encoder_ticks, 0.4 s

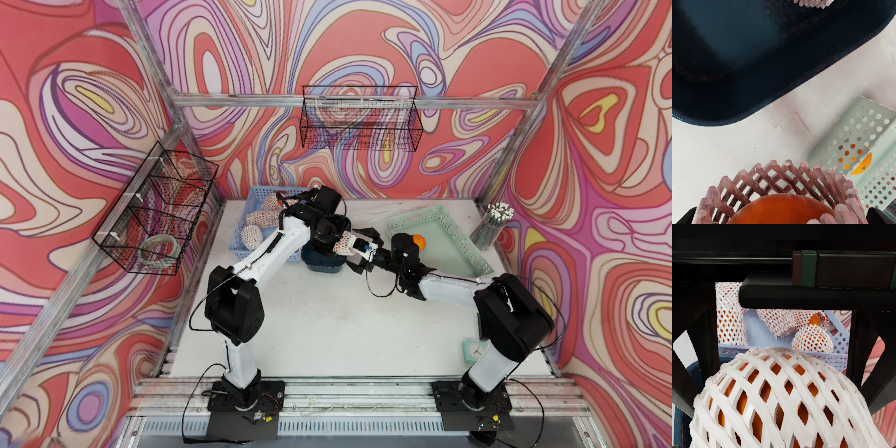R joints 33 99 50 37 -23 -32, 375 20 186, 54 82 -18, 79 -42 46, 90. L joints -31 107 100 -55 7 -91, 391 56 185, 35 -34 -88, 78 -42 47, 72. Camera -116 64 882, 64 0 -77, 0 -100 0
2422,3175,2620,2467,1784,1679,90,1700,3269,3187,1426,2126,1015,72

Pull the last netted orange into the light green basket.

2429,3179,2633,2476,1785,1677,91,1700,3269,3187,1426,2126,1015,62
